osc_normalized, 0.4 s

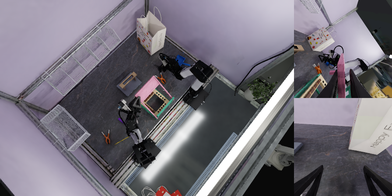R 380 -307 71, 91 0 -42, 1 -100 3, 91. L 257 75 277, 36 -90 25, -57 1 82, 24. Camera -11 290 1498, 18 -20 -96, -74 -67 0

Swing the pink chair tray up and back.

[0.000, 0.000, 0.000, 0.000, 0.000, 0.000, -1.00, -0.226, -0.003, 0.213, 0.007, -0.378, 0.003, 0.49]
